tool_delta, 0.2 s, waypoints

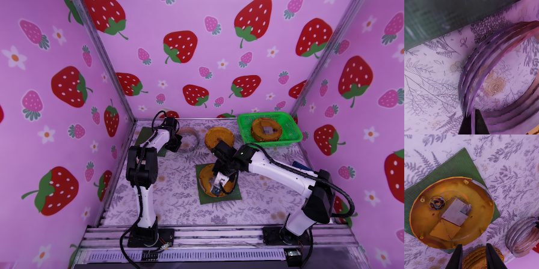R 72 719 345, -31 94 13, -86 -34 38, 25. L -148 815 583, 15 94 30, 41 -34 85, 4. Camera 874, 0 77 64, 100 0 0

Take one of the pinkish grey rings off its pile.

R500499500499499500501 L499509475499499500496
